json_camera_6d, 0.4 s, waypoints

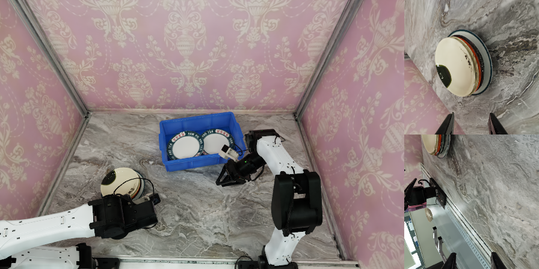R 69 172 794, -73 59 34, 61 33 72, 34. L -258 238 754, -23 -1 97, 34 93 9, 36. Camera 886, -1 -62 -78
{"right": {"position": [0.069, 0.172, 0.794], "rotation": [-0.314, -0.735, 0.601, 0.606, 0.332, 0.723], "gripper": 0.034}, "left": {"position": [-0.258, 0.238, 0.754], "rotation": [0.910, -0.356, 0.212, 0.344, 0.934, 0.091], "gripper": 0.036}}

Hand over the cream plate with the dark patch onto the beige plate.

{"right": {"position": [0.069, 0.172, 0.794], "rotation": [-0.308, -0.729, 0.611, 0.617, 0.336, 0.712], "gripper": 0.034}, "left": {"position": [-0.268, 0.239, 0.745], "rotation": [0.907, -0.335, 0.255, 0.319, 0.942, 0.103], "gripper": 0.037}}
